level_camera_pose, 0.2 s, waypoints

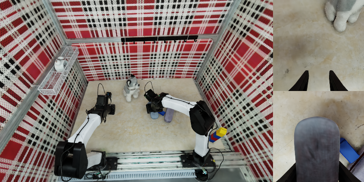R 113 802 483, -4 95 30, 99 -1 17, 62. L -202 738 467, 8 76 64, 99 0 -12, 38. Camera 881, -1 76 65, 100 2 0
R528700371496595530599499517062 L450685367508576564599500488038

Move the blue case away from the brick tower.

R520702367492594533598501522021 L449685367508576564599499488039
